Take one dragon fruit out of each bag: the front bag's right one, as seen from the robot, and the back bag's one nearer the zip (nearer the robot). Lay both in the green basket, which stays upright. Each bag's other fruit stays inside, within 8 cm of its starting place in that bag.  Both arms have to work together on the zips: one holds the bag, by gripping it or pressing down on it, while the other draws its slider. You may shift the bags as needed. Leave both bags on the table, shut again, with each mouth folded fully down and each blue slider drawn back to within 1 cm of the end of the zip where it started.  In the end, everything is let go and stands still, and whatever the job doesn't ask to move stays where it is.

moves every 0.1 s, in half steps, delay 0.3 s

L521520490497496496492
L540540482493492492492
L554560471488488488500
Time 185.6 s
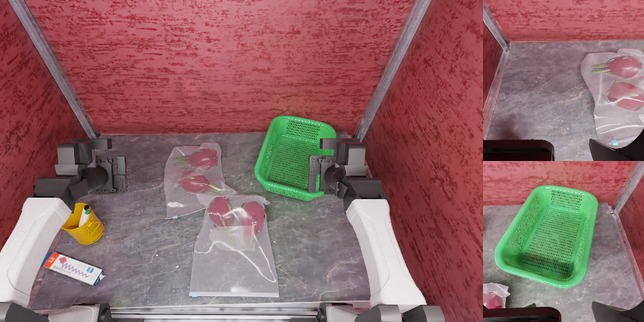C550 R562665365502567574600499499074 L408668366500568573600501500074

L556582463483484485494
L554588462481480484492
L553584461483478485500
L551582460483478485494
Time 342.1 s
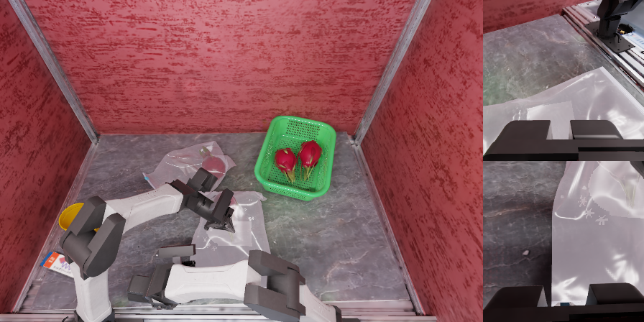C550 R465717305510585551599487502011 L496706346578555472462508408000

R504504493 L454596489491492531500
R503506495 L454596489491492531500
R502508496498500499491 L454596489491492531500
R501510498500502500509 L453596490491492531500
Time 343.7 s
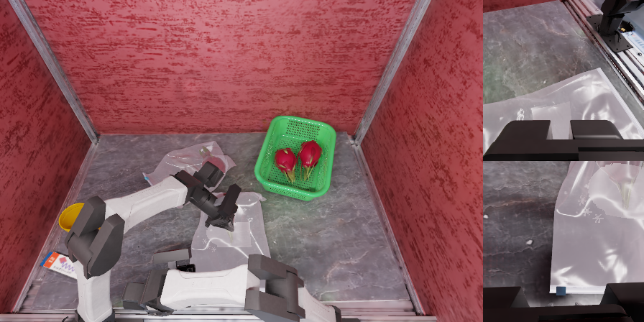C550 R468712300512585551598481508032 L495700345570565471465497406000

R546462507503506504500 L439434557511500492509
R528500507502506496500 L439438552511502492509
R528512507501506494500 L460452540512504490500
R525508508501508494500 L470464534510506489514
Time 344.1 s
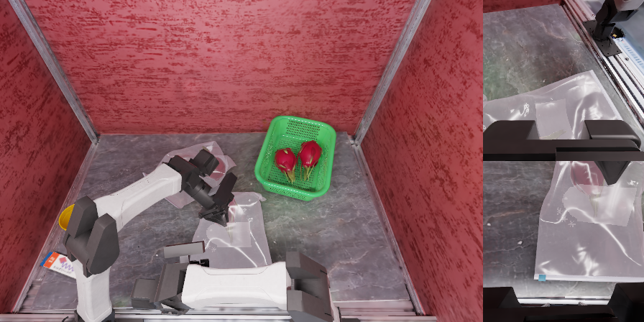C550 R474697299506586551599489507038 L489691347568567470466492406020

R525508508501508494500 L472476526506504492514
R517504506501506498500 L472478531505504494506
R513502506 L472488529503502495500
R508496506 L480494528503502495500
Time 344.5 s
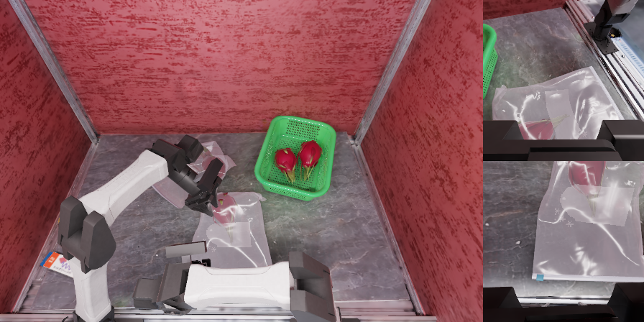C550 R475697299507586551599488507037 L481682352569567472465496406035

R502490505 L484504523
R499490502 L486506520
R499492502 L486506520
R499496502 L486506520
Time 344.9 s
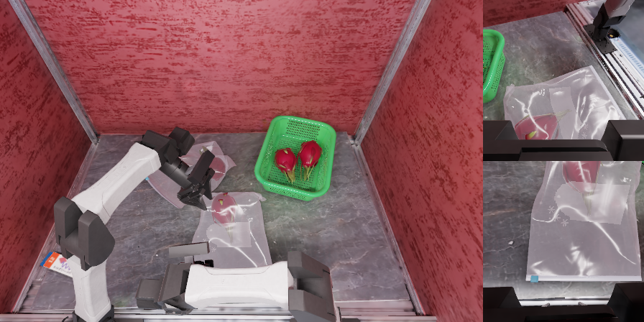C550 R477699299510585551599486505037 L477677354570566473465499406036

L485506522
L487510518
L492512516
L496514513
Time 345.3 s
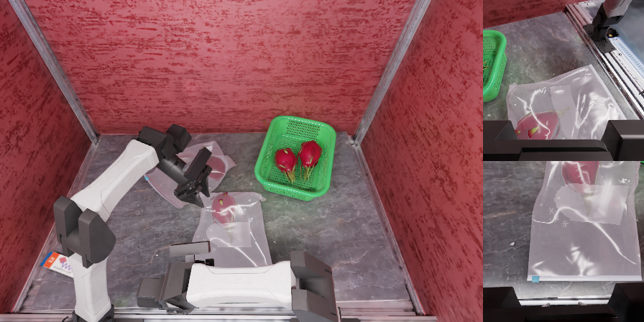C550 R477698299509586551599487505037 L475675356570566473464499407036

L496514512
L496516512
L496516512
L496514509
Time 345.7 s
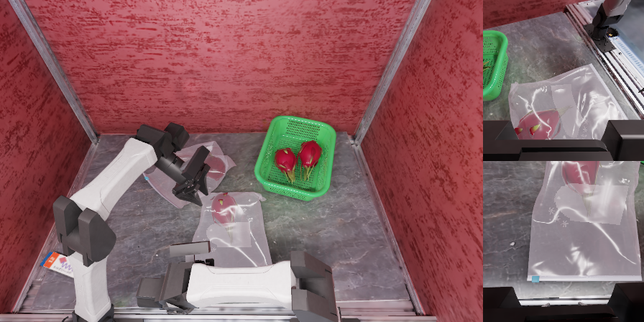C550 R477698300509586551599487505037 L475675356570566473464500407036

L497508505
hold
hold
hold
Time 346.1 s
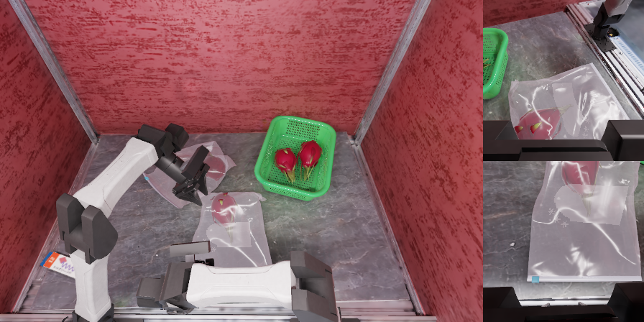C550 R477698300509585551599487504037 L474676358570566472464499407036

hold
hold
hold
hold
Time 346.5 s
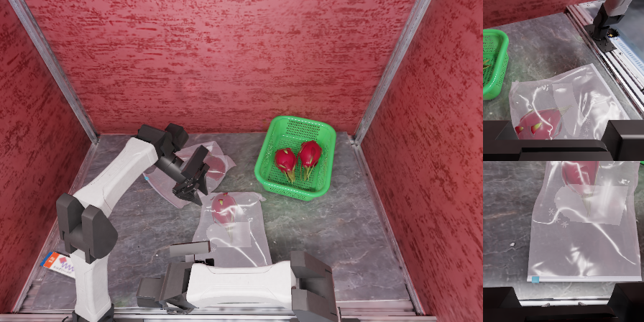C550 R477698300509585551599487504037 L474676358571565472464499407036

hold
hold
hold
hold
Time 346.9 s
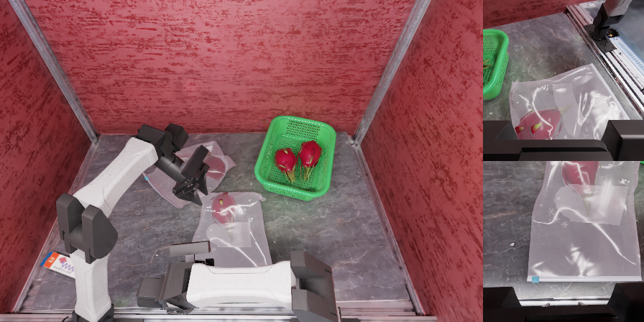C550 R477698300509585551599487504037 L474676358571565472464499407036

hold
hold
hold
hold
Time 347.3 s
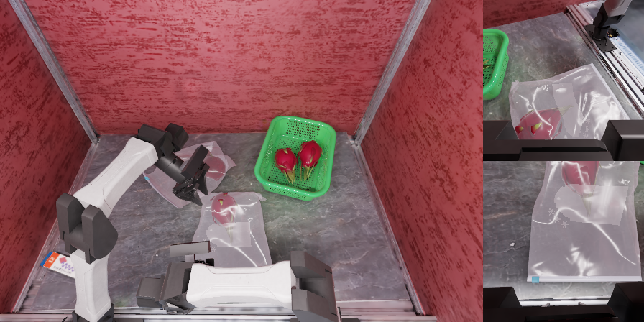C550 R477698300509585551599487504037 L474676358571565472464499407036

done
